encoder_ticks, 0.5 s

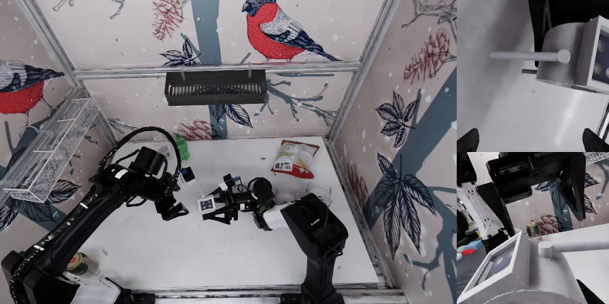R joints 31 108 43 75 -71 27, 254 25 205, -21 98 6, 93 22 -31, 78. L joints -25 81 81 -65 20 35, 266 115 234, 20 -47 -86, -90 -43 2, 94. Camera -97 -62 895, 65 2 -76, 0 -100 -3
2398,3274,2534,2907,1235,2359,78,1763,2975,2973,1304,2277,2441,94

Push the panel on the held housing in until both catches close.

2331,3073,2447,2493,1371,2184,66,1953,2920,2936,1188,2342,2666,95
